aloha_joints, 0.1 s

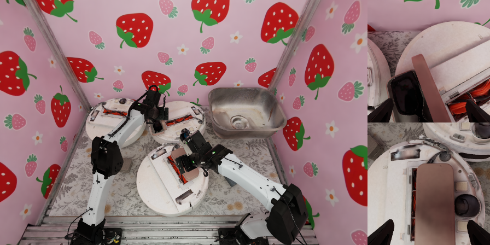R joints 42 80 66 -43 0 11, 270 -68 171, 41 36 -84, 51 -85 -12, 95. L joints -24 137 132 -45 -8 -17, 571 85 147, 63 -12 -77, -9 -99 8, 95. Camera -132 -45 908, 65 -1 -76, -1 -100 1
[-0.413, 2.387, 2.295, -0.788, -0.134, -0.294, 0.99, 0.733, 1.403, 1.155, -0.745, 0.001, 0.197, 0.99]

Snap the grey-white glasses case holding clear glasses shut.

[-0.396, 2.308, 2.178, -0.699, -0.134, -0.294, 1.00, 0.732, 1.403, 1.155, -0.745, 0.001, 0.197, 1.00]
